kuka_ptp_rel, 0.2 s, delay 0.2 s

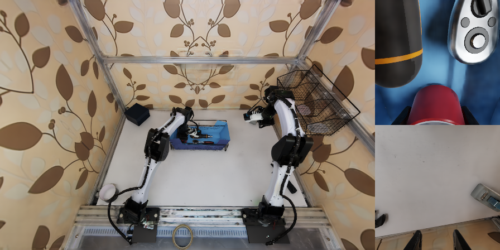R joints -6 123 130 -87 0 -94, 436 -349 196, 18 -2 -98, 98 -3 18, 31. L joints -25 145 131 -75 0 67, 446 98 30, 2 0 -100, -100 3 -2, 48. Camera -134 60 880, 63 1 -77, 1 -100 0

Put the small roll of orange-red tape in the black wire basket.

R: GRIP(31.0)
L: PTP_REL {A1 0.00, A2 -0.15, A3 -0.27, A4 0.11, A5 0.00, A6 0.00}
L: GRIP(30.2)
